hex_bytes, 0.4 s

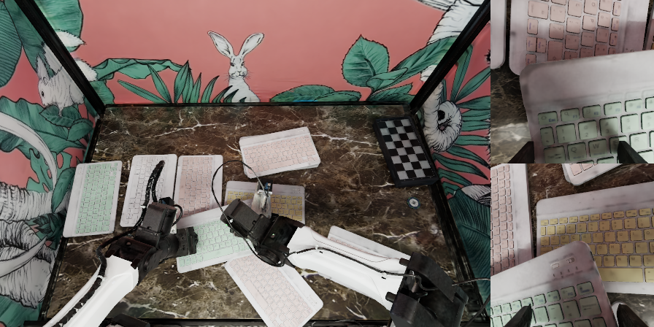R 1 761 248, -17 83 54, 96 27 -11, 66. L -181 802 198, 21 92 34, 96 -25 9, 66. Camera 865, -1 88 48, 100 2 0

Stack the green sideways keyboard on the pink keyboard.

8E18E47F380B7DF7C147A86A92186F82F7E57DD475
